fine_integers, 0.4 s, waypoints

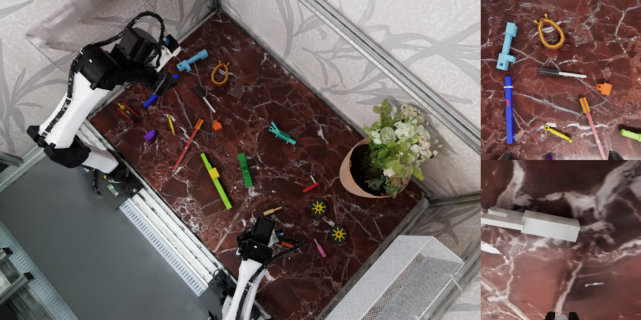R 158 -209 56, -4 11 -99, -34 -94 -9, 7. L 330 306 325, 50 -1 -86, 0 -100 1, 60. Camera 179 -152 1166, 15 15 -98, 71 -70 0
15798,-20936,5551,-29934,5226,945,695,32958,30603,32470,30264,-45,8180,6034

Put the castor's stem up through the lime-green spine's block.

21139,-22480,7521,-30757,863,-3267,0,32964,30606,32444,30272,-45,8153,6040
